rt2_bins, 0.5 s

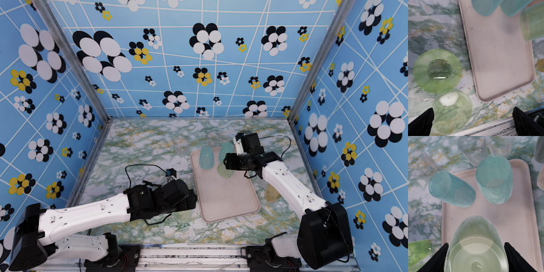R 332 -164 157, 48 35 -80, 16 -94 -31, 62. L 168 33 149, 42 -36 -84, 1 -92 40, 91. Camera -112 -50 876, 63 1 -77, 0 -100 -1

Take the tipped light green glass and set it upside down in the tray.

0 129 120 99 88 125 133 197 105 122 116 176 138 122 1
